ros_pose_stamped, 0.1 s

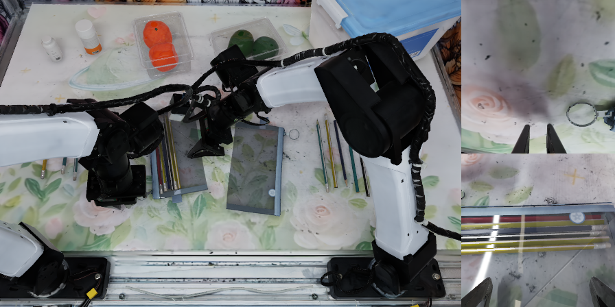R 300 67 22, -12 73 -67, 99 16 0, 90. L 142 193 21, -11 8 -99, 13 -99 -10, 16. Camera -119 -8 704, 48 -2 -88, 0 -100 2
right_pose: {position: {x: 0.2997, y: 0.0669, z: 0.0224}, orientation: {x: -0.595, y: -0.695, z: -0.261, w: 0.308}}
right_gripper: {position: 0.0896}
left_pose: {position: {x: 0.1425, y: 0.1931, z: 0.0208}, orientation: {x: -0.995, y: -0.066, z: 0.052, w: 0.044}}
left_gripper: {position: 0.0161}

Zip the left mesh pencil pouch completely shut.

right_pose: {position: {x: 0.2931, y: 0.0444, z: 0.0434}, orientation: {x: -0.602, y: -0.703, z: -0.245, w: 0.288}}
left_pose: {position: {x: 0.1613, y: 0.1795, z: 0.0403}, orientation: {x: -0.998, y: -0.067, z: 0.013, w: 0.011}}
left_gripper: {position: 0.0159}
